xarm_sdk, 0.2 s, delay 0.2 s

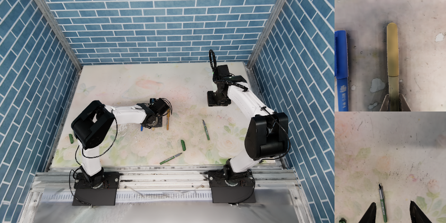R 336 -258 144, 31 3 -95, 1 -100 -3, 41. L 303 54 19, 40 0 -92, -3 -100 -1, 10. Camera -182 -33 898, 53 1 -85, -1 -100 -2
right.set_servo_cartesian([335.6, -258.1, 143.8, -178.4, -18.3, 0.4])
right.set_gripper_position(381)
left.set_servo_cartesian([302.8, 54.5, 18.9, -179.2, -23.6, -2.3])
left.set_gripper_position(94)

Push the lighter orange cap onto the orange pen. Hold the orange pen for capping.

right.set_servo_cartesian([325.5, -265.4, 130.3, -180.1, -13.6, -0.4])
right.set_gripper_position(393)
left.set_gripper_position(0)
